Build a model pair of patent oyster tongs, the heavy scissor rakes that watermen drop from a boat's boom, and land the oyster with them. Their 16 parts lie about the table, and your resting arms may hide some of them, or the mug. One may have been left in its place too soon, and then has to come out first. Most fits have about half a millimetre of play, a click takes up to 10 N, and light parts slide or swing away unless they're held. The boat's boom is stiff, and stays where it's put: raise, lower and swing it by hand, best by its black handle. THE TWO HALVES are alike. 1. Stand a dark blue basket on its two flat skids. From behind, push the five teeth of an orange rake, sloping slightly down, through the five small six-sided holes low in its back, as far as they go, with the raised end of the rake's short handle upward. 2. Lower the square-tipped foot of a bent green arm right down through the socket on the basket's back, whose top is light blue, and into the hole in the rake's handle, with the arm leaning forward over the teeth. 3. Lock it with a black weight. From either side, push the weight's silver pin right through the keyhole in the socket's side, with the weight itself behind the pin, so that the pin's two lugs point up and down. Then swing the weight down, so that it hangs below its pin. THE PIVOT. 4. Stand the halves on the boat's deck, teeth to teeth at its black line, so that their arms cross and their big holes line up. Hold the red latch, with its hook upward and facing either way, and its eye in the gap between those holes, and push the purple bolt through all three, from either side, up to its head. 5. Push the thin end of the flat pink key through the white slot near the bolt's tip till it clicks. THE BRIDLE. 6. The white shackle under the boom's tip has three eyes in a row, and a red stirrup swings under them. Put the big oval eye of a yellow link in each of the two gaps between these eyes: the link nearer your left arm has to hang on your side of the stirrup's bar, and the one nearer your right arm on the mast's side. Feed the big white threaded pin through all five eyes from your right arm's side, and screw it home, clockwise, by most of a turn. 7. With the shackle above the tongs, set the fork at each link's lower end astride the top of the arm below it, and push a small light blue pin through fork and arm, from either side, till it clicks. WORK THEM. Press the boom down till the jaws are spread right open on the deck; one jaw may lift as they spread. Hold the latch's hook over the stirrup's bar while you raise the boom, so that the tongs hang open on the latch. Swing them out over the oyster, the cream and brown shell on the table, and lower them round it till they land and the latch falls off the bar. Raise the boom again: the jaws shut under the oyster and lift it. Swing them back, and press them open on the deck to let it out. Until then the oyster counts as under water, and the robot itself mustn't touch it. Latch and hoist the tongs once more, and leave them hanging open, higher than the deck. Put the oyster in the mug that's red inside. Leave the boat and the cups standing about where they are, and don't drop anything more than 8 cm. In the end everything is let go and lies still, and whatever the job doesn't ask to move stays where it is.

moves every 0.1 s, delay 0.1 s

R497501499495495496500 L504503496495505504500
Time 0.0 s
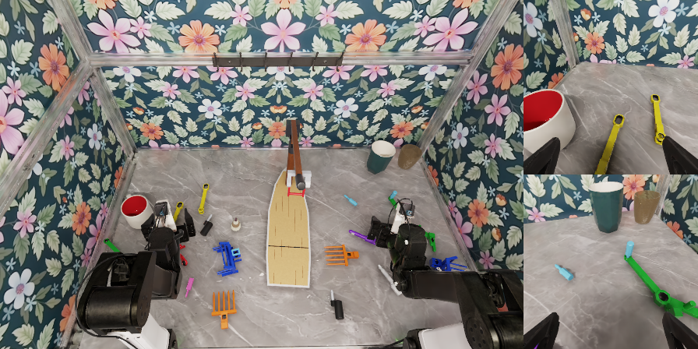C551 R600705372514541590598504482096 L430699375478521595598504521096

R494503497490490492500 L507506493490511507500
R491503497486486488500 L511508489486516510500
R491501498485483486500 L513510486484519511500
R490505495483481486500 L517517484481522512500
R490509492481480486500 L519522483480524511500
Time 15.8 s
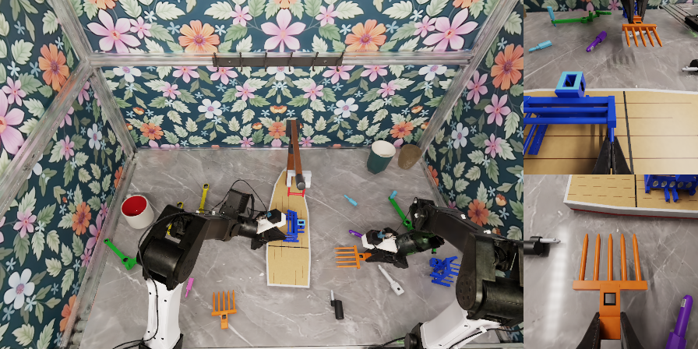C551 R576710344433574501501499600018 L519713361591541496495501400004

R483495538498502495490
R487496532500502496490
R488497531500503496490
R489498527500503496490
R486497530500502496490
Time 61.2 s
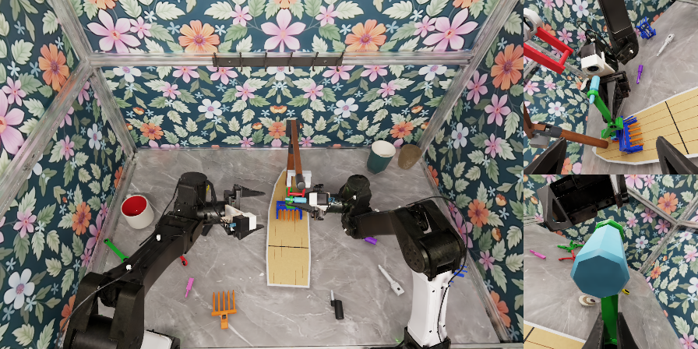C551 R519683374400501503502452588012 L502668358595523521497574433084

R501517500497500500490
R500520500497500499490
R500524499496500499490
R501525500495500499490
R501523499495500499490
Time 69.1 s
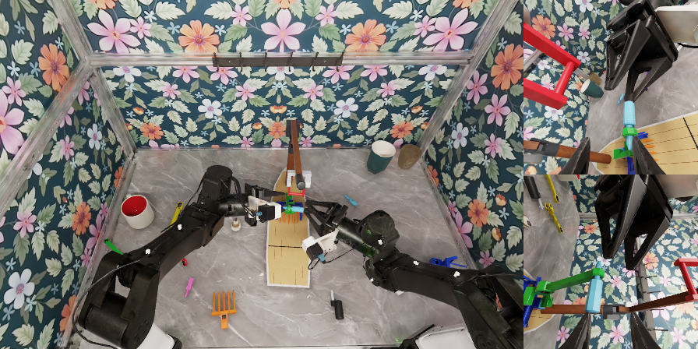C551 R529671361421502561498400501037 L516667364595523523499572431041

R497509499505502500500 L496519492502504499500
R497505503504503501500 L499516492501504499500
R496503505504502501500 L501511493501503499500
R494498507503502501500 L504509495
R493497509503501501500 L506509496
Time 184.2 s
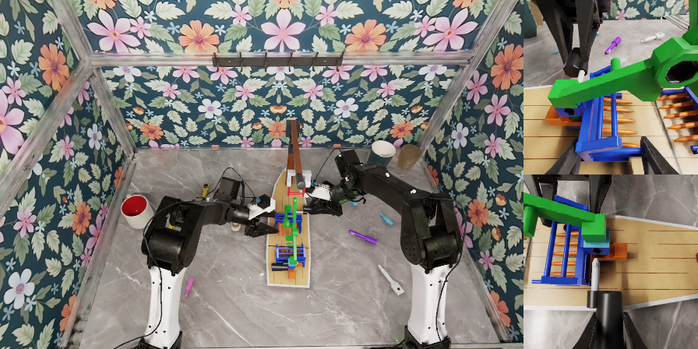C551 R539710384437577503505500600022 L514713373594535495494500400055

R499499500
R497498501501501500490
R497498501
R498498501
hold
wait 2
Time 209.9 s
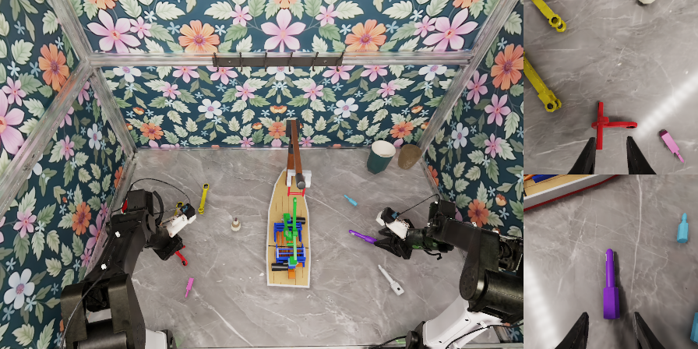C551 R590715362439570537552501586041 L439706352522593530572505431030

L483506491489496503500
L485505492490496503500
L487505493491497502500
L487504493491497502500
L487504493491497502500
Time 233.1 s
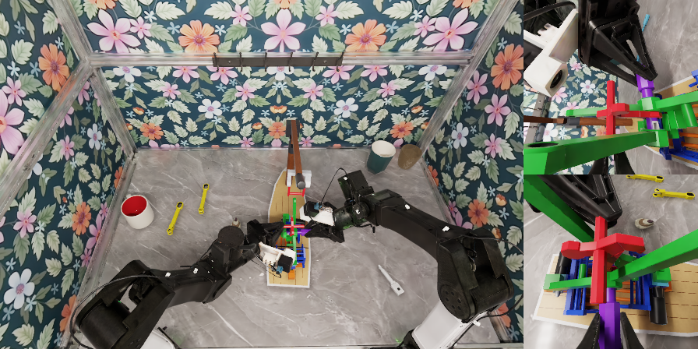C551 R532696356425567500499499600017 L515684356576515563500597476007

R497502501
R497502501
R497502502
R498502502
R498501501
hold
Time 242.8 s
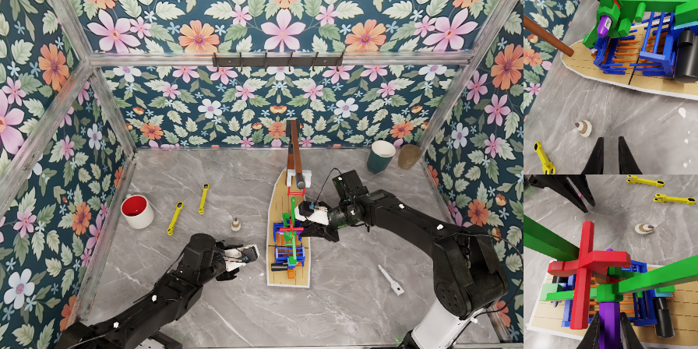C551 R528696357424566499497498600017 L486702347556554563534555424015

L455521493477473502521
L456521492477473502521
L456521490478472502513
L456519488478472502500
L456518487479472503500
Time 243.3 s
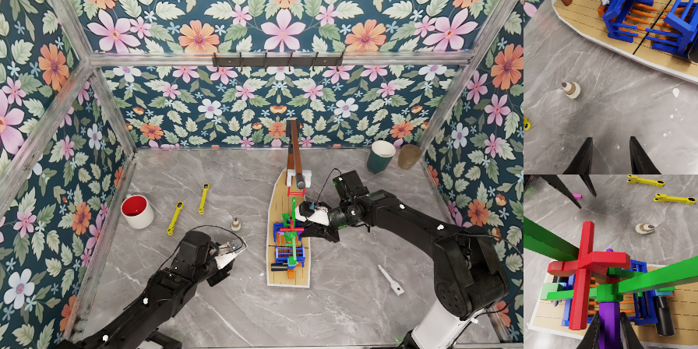C551 R528696357424566499498498600017 L477706344543568559555532423036

L456516487479472503500
L457516485480472503500
L457516484480471504500
L457515482480471504500
L457514481481471505500
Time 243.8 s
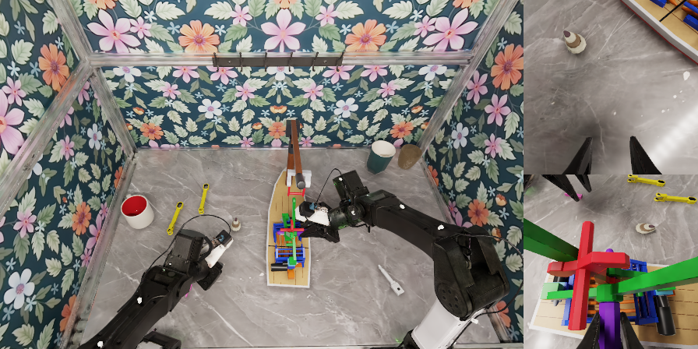C551 R528696356425566499498499600017 L468710340530580551575513435036

L457514480481471505500
L457514479481472505500
L464512483485478506500
L467511483486480506500
L469511482487481507500
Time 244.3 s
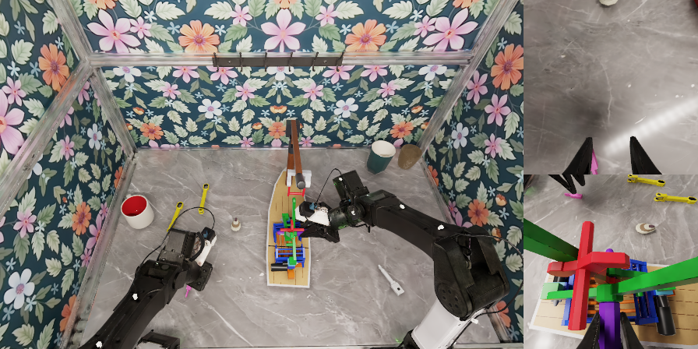C551 R528696356425566499498499600017 L459711336520588542589502455036

L468510483487481507500
L471509486490485507500
L473508487491486507500
L474507487491487507500
L474506487491487507500
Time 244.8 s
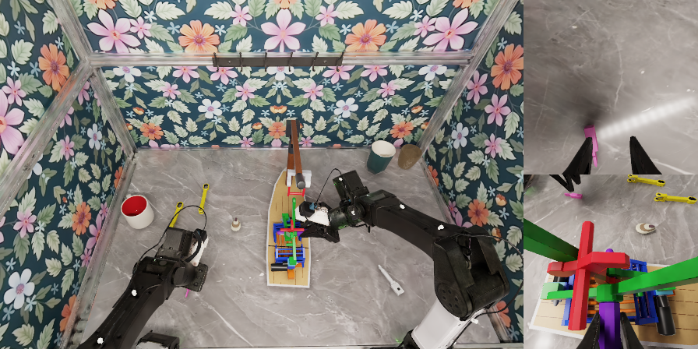C551 R528696356425566499498499600017 L455713333515592535595497468036

L473507487491486507500
L473507485491487508500
L475507486491488508500
L478506488493491508500
L479505490495493507500
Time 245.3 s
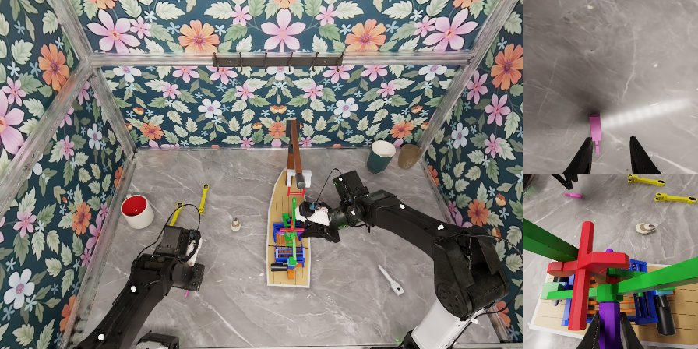C551 R528696356425566499498499600017 L452713331511595530598495479036

L480505491496494507500
L481505491496495507500
L482505491496496507500
L485504492497496506500
L489504494498498505500
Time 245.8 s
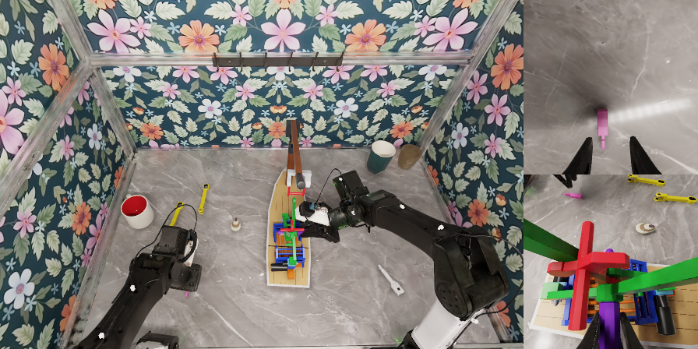C551 R528696356425566499498499600017 L450714330507596527599498483036

L494503496499499503500
L497502497
L499502498
L500502498
L500503498
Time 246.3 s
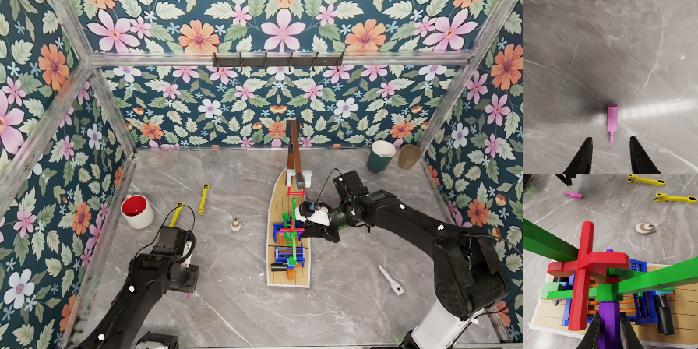C551 R528696356425566499498499600017 L447714329503596527599501485036

L501502499
hold
hold
hold
L501507502
L502513504501501499500
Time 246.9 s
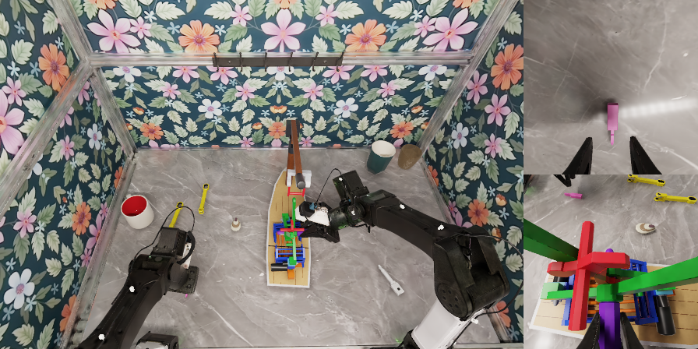C551 R528696356425566499498499600017 L447714328503597526599501485036

L502516504
L502515506
L502511508503501499500
L502509508504501499500
L502508507503501499500
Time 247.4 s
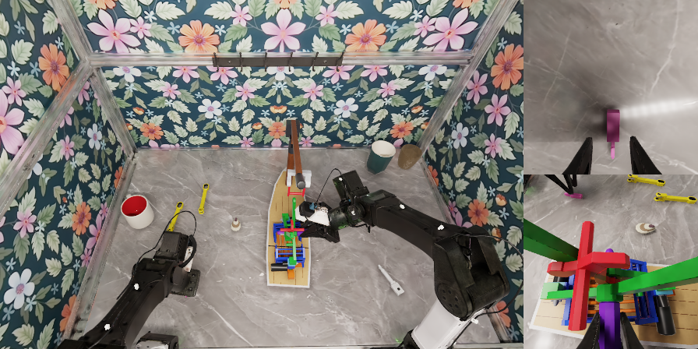C551 R528696356425566499498499600017 L447720328503597525599501485036

L502508507
L502508507
L501509506
L501506504
L501503504
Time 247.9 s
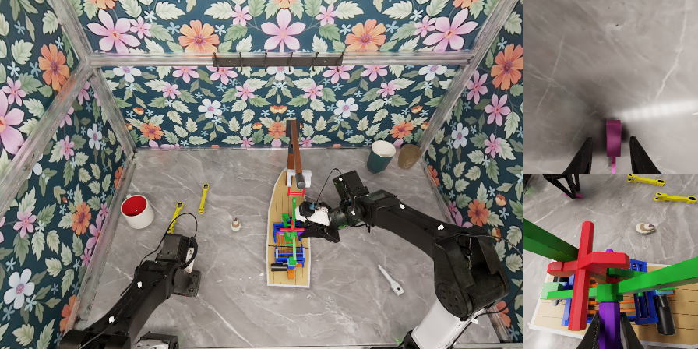C551 R528696356425566499498499600017 L447723329503596527599501484036

L502501503
L501501503
L501501502
L501501501
hold
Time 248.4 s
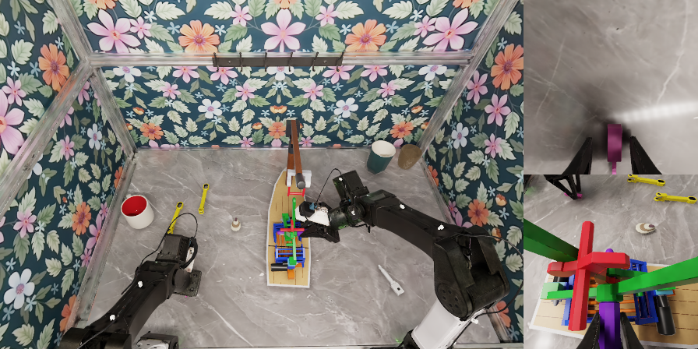C551 R528696356425566499498499600017 L447723330503596528599502484036

hold
hold
L501501500500500499469
L501500500500500500469
L501500500500500500484
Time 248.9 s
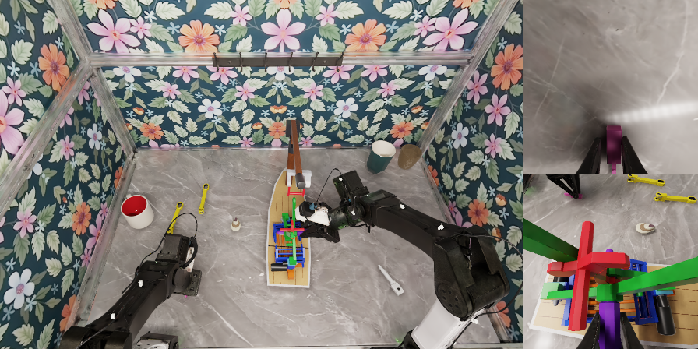C551 R528696356425566499498499600017 L447724330504596528599501484017

L501500500500500500494
L500500500500500500494
L501500500500500500494
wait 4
R500500500497500500490 L500488500
R500501500494500500490 L499475500
R500500500491500500490 L500471501
R499500500489500500490 L501470504502499499490
R498501500491500501490 L504480503501498497490
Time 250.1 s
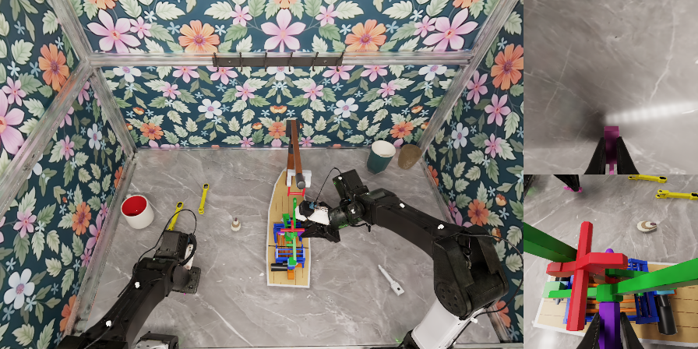C551 R529696356426567497498502600017 L447719331504596529599501484012

R498501500493500502490 L506487503501497496490
R498501500495500502490 L514488512504494490490
R498501501496499502490 L520487522508491485490
R498501501496499502490 L527485531511489481490
R498501501496499503490 L532484536512489478490
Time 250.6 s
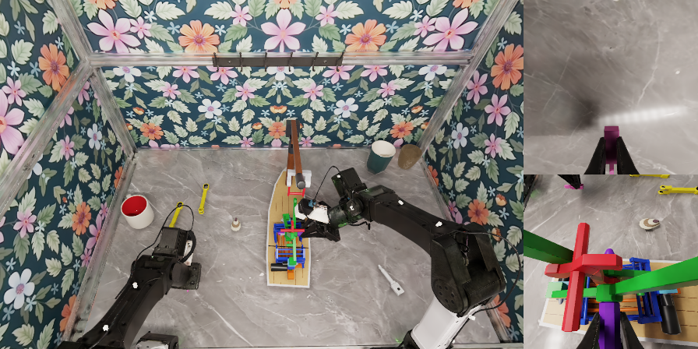C551 R529696356426567495499506600017 L450716333510595531599493490012

R498501501497499502490 L534483538512489476490
R498501501 L535482539512489474490
L536481539512490472490
L538481538511491472490
L538481535510492471490
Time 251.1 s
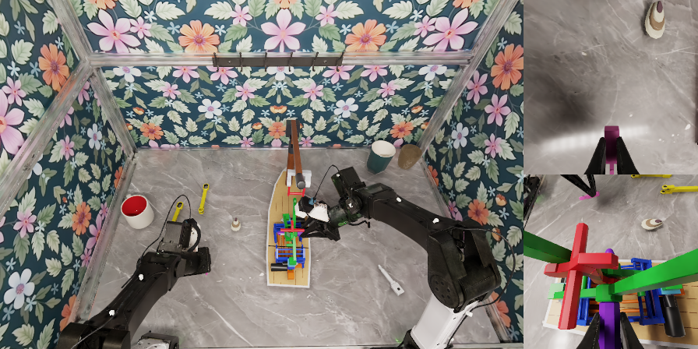C551 R529696356425566492498511599017 L461713344529585543594467502012

L539481534508493470490
L539479533507495469490
L539478533507496469490
L540476531507498469490
L540475530506500469490
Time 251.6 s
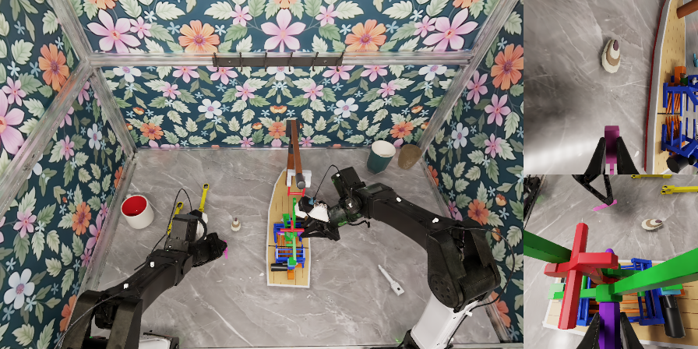C551 R528697356425566491498511599017 L472711354548572550580441508012

L541473529505502469490
L540471528505503469490
L541468527504505469490
L541464528505507468490
L541462527504509469490
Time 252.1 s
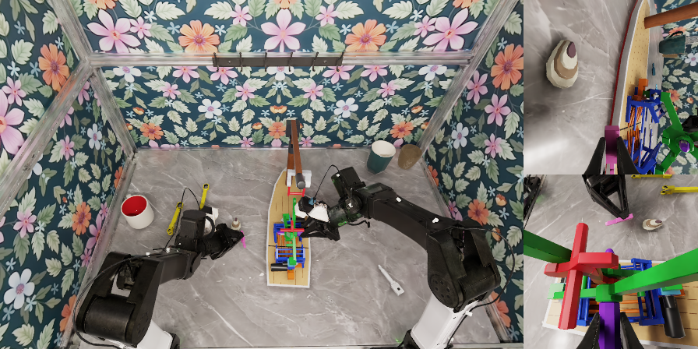C551 R528697356425566492498510599017 L487710362571551549553416512012

L541461525504511470490
L540462520503513471490
L539464517502514473490
L535468513501515476490
L532469510500515479490
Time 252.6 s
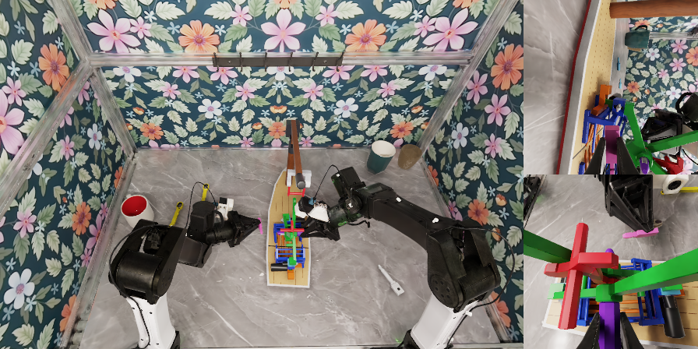C551 R528697356425566492498510599017 L500705371588527539524404513012

L528472505501514482490
L525476501501513485490
L523480496502510490490
L520483494503507493490
L516484494504504495490
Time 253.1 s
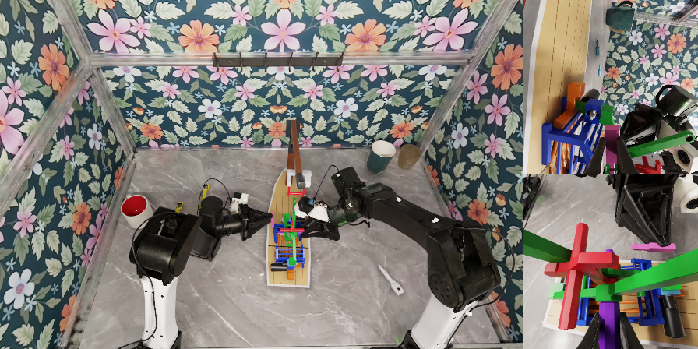C551 R528697356425566492498510599017 L509701372596513526509402516012

L513487496504503496490
L510490497504501497490
L509492497504501498490
L509493497504500499490
L509495497503500499490
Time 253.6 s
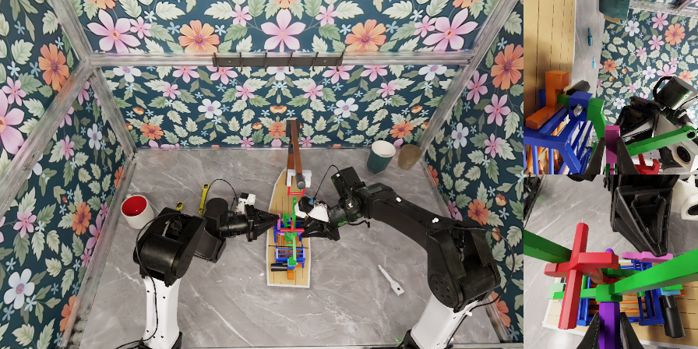C551 R528697356425566492498510599017 L514699369597510522506401515012

L507495498503499499490
L504495500503498499490
L502494502503498499490
L501494502504498499490
L501493502504499499490
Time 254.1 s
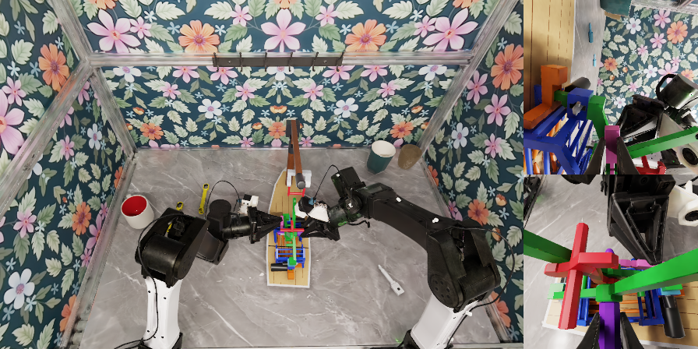C551 R528697356425566492498510599017 L516699368597510522507401516012

L501493502504499499490
L501494502503499499490
L501494501503499499490
L500495501
L500497500
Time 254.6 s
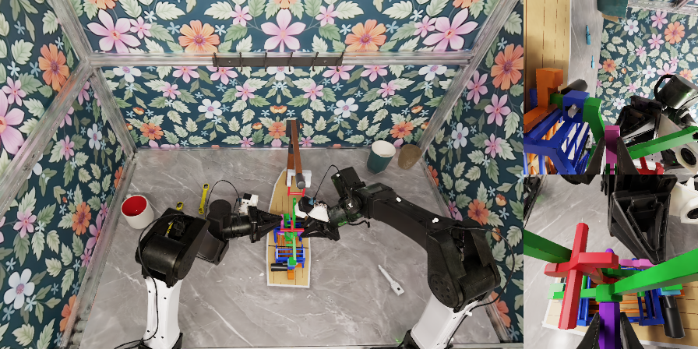C551 R528697356425566492498510599017 L516698368597509523506401513012

L500498500
hold
hold
hold
L499498499500498499490
L498498499501495499490
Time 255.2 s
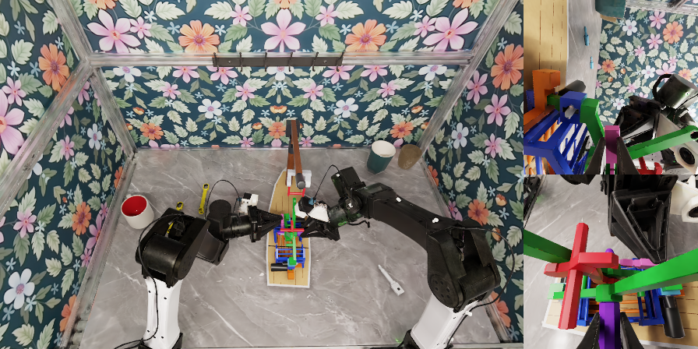C551 R528697356425566492498510599017 L516698368597508524505401512012

L497497499501493499490
L497494500502492498490
L498492502502494498490
L499493503502496498490
L499494504502498499490
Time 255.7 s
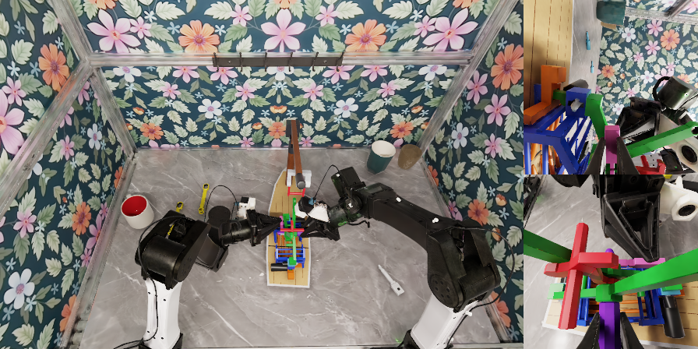C551 R528697356425566492498510599017 L515698367595508530504401513012

L499495502
L500496501
L500497501
L500498501
hold
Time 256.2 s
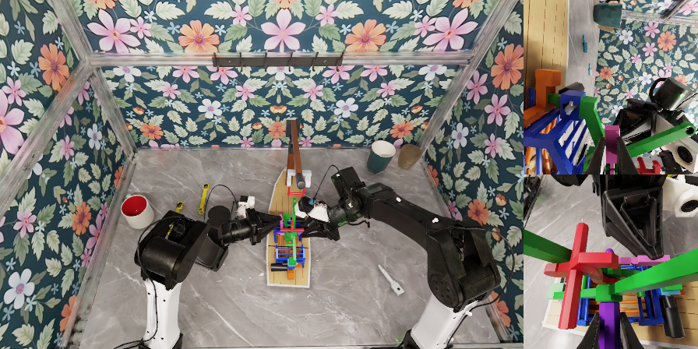C551 R528697356425566492498510599017 L515697368595507531503401511012

hold
L500499499
L500499498
L500499497
L500500496
L500501495
L501501495
L501500496
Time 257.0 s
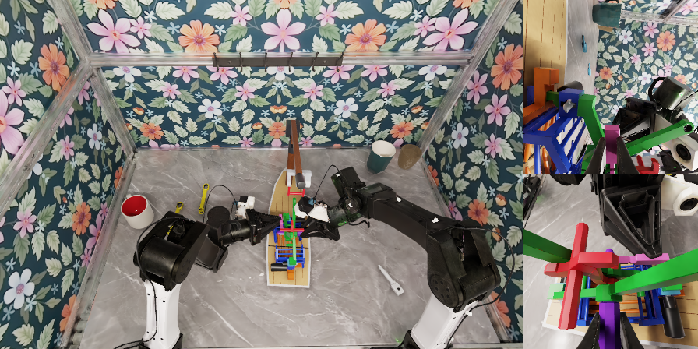C551 R528697356425566492498510599017 L515697367595507532503401511012

L501500497
L500500498
L500500498
L500500498
L501500498
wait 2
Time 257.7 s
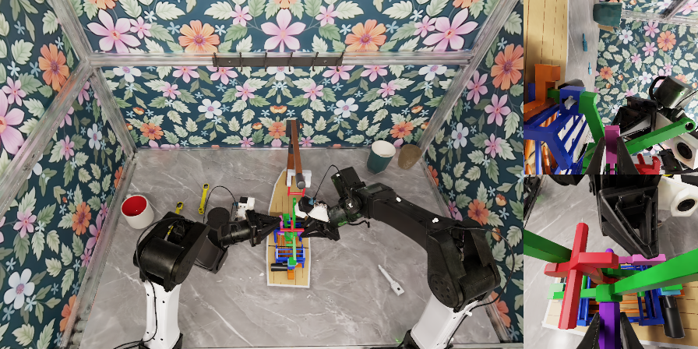C551 R528697356425566492498510599017 L515697367595507532503401511012

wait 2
R500500501 L500499497
R500500502 L500499495
R500500503 L500499493
R500500503 L500498493
R500500503 L500498492
R500500503 L501498491
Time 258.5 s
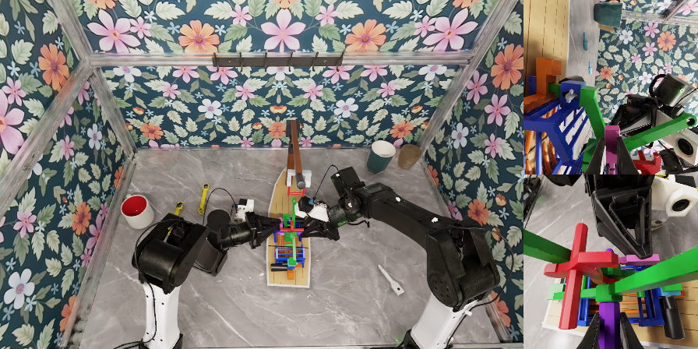C551 R528697356425565491498511599017 L514697365594507533504401512012

R500500502 L501499492
R500500502 L501499492
L501499494
R501500502 L501499496
L501499497
